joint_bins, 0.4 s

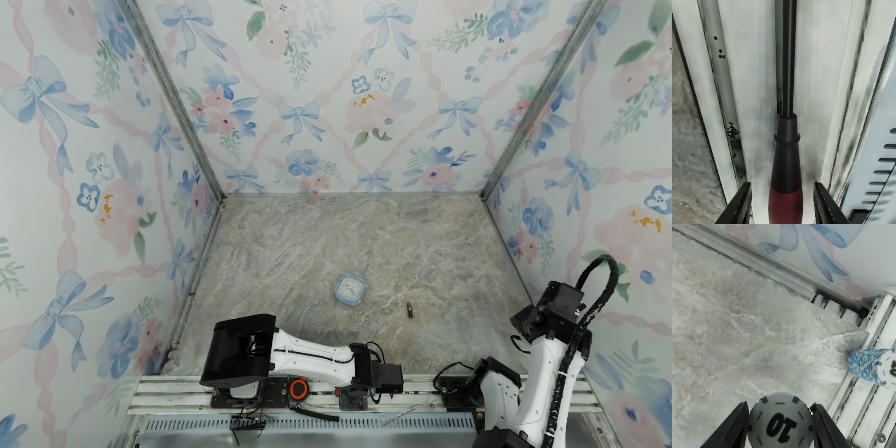R joints -36 39 40 -63 12 22, 116 -436 138, 24 -44 -86, -88 -47 -1, 39. L joints -89 96 55 -49 -1 0, 0 36 20, 0 2 -100, -100 0 0, 39. Camera -122 73 875, 63 0 -77, 0 -100 0

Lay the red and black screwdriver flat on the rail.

128 128 128 128 128 128 92 129 117 156 89 128 122 110
